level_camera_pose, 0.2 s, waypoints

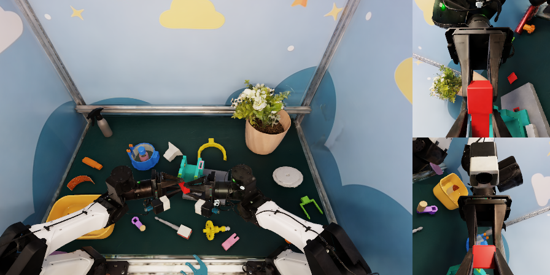R -56 664 325, -99 9 9, -3 -86 51, 24. L -87 674 345, 98 8 18, 2 87 -50, 30. Camera 898, 0 77 63, 100 0 0
R486666331401509509497414551024 L478668336598508518502587450030

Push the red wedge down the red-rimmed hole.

R486666331401508508498414551000 L471668335598509518502586449030
